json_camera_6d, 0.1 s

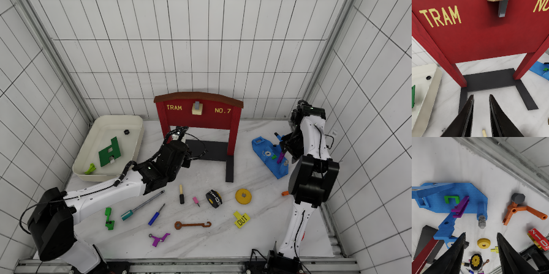R 351 81 904, 0 64 77, 47 68 -56, 51. L -90 36 829, 15 -41 90, 98 21 -6, 25. Camera 880, 0 -64 -76
{"right": {"position": [0.351, 0.081, 0.904], "rotation": [0.881, -0.363, 0.304, 0.473, 0.679, -0.561], "gripper": 0.051}, "left": {"position": [-0.090, 0.036, 0.829], "rotation": [0.161, -0.886, -0.436, 0.976, 0.209, -0.064], "gripper": 0.025}}

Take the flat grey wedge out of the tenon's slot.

{"right": {"position": [0.351, 0.082, 0.904], "rotation": [0.881, -0.363, 0.304, 0.473, 0.679, -0.561], "gripper": 0.050}, "left": {"position": [-0.085, 0.005, 0.796], "rotation": [0.087, -0.839, -0.538, 0.981, 0.167, -0.102], "gripper": 0.026}}
